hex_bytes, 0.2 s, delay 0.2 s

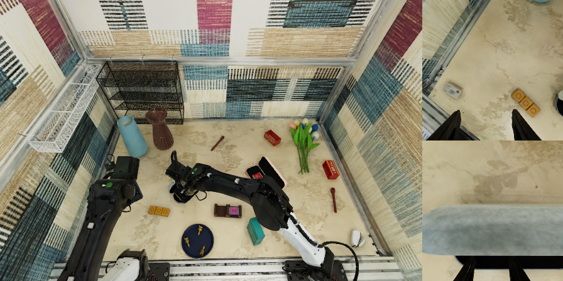R -114 835 397, -25 94 24, 67 -1 74, 38. L -311 691 312, -39 86 32, 81 15 57, 57. Camera 875, -1 77 63, 100 1 0

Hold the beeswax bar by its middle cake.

7CF91B79F7E47F787E97A77B8738507DC7BD6FA64B
